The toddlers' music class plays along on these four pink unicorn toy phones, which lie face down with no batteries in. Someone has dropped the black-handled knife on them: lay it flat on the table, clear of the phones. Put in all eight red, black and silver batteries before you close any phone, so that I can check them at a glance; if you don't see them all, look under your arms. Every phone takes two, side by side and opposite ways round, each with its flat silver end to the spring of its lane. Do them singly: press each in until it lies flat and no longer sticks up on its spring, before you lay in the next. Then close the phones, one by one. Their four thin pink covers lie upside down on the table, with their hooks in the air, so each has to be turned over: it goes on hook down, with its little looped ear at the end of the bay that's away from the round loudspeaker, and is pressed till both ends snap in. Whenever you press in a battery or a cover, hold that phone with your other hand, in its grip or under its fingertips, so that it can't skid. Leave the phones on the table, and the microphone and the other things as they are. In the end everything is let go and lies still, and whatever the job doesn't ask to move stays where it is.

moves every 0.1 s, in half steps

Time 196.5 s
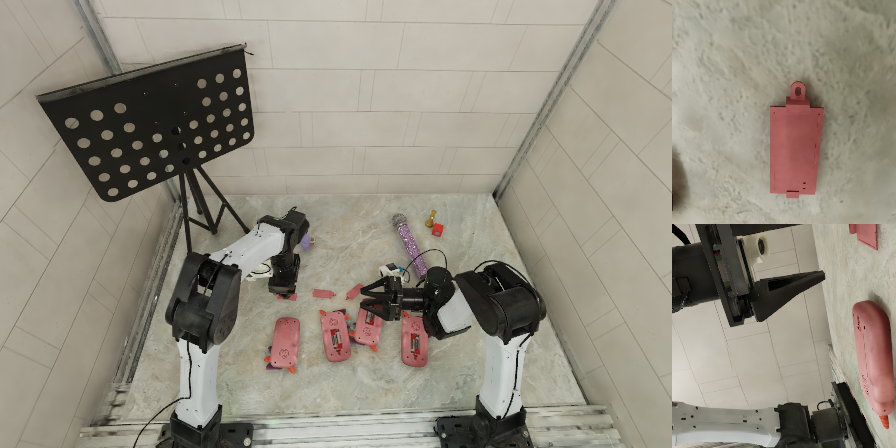C551 R524697354400509504508598479051 L474711367501600498508502600047

R491432494543486514500
R491438497541490513500
R493448497534494511500
R496460498527498508500
R498470501519500506500
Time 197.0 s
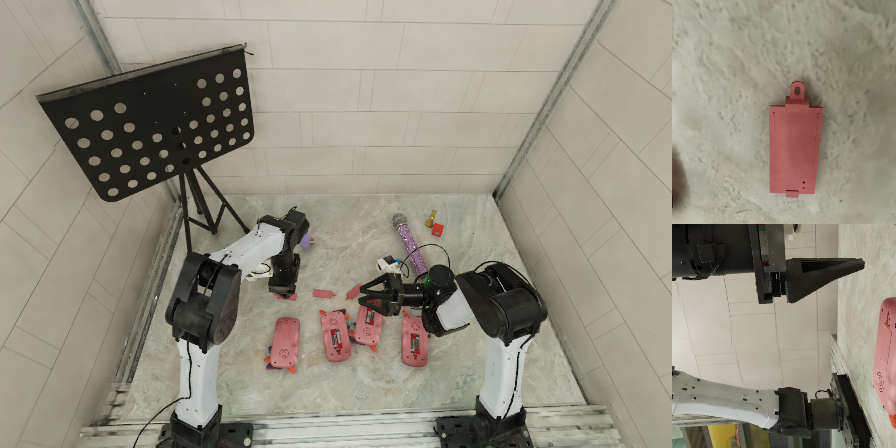C551 R523690353400504498504600495051 L474711367501600498508502600047

R499480503512502504500
R499492503
hold
hold
hold
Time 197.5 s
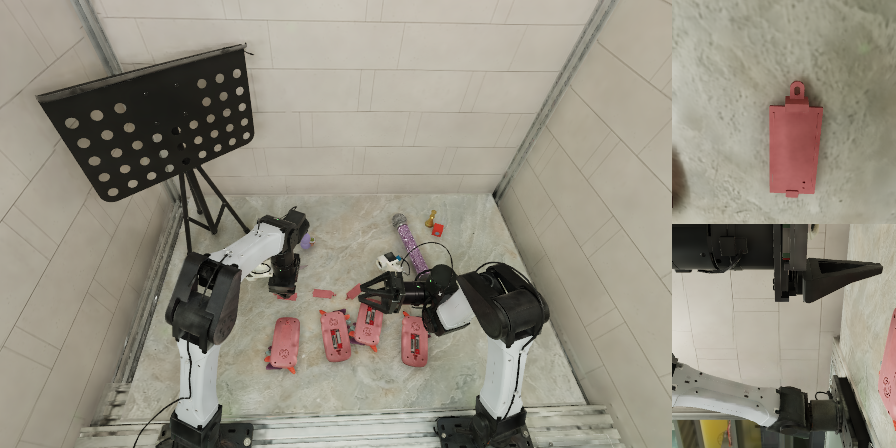C551 R522688353400502498502600500051 L474711367501600498508502600047

hold
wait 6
L487522502500502500500
L473546507500506500500
L467560506500506500500
L469568504500506500500
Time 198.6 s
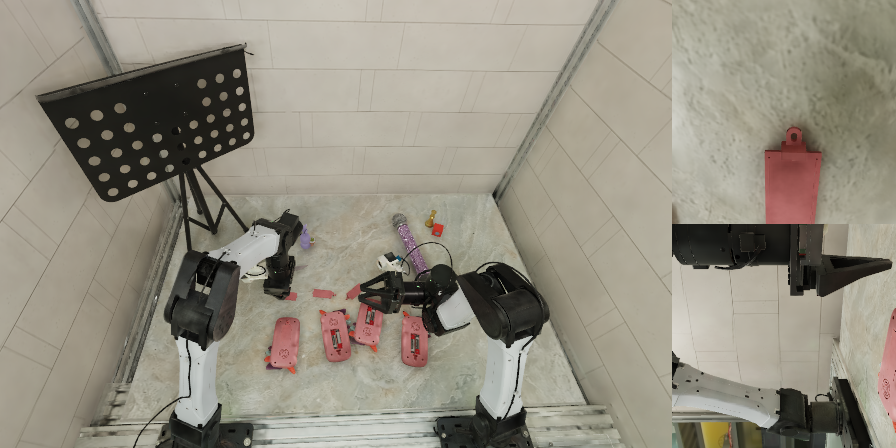C551 R522688353400503499503600499051 L470716367501600497508503600047

L483552504503506501500
L495538506504506499500
L500528507504504499500
L499524503
L498524497
